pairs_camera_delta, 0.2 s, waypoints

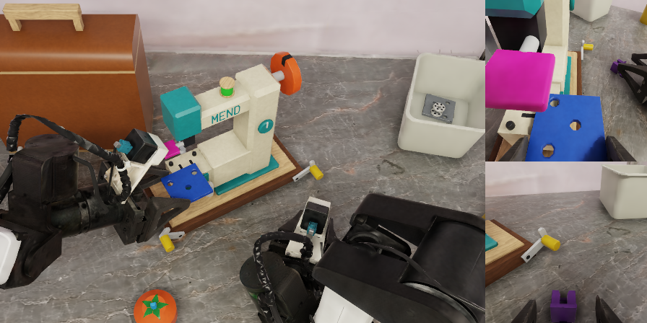R 112 96 736, 32 -65 69, 94 27 -19, 45. L -106 41 678, 75 -16 64, 56 66 -50, 58. Camera 681, 4 -59 -81

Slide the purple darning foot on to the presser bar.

R: position x=-3 y=-7 z=+6 rotation rx=+0.8 ry=-1.7 rz=+0.7 grip=+1 | L: position x=+3 y=-11 z=-1 rotation rx=+2.0 ry=+0.7 rz=-0.4 grip=-10
